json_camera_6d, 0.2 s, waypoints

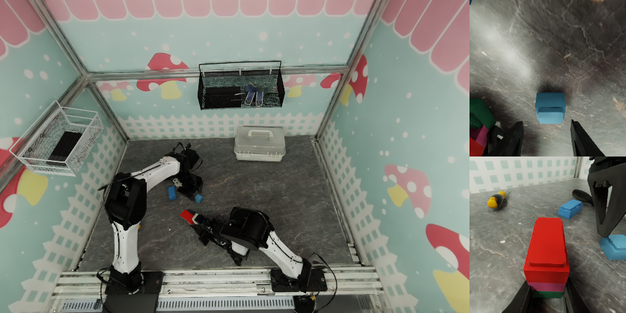R -173 296 890, -82 -25 52, 53 -67 52, 31. L -181 181 946, 22 69 69, 50 -69 53, 47. Camera 898, -1 -62 -79
{"right": {"position": [-0.173, 0.296, 0.890], "rotation": [-0.219, -0.699, -0.680, 0.530, -0.671, 0.519], "gripper": 0.031}, "left": {"position": [-0.181, 0.181, 0.946], "rotation": [-0.840, -0.223, 0.495, 0.496, -0.686, 0.532], "gripper": 0.047}}

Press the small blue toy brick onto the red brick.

{"right": {"position": [-0.173, 0.295, 0.889], "rotation": [-0.216, -0.702, -0.679, 0.532, -0.667, 0.521], "gripper": 0.000}, "left": {"position": [-0.177, 0.195, 0.969], "rotation": [-0.836, -0.226, 0.499, 0.498, -0.696, 0.518], "gripper": 0.048}}
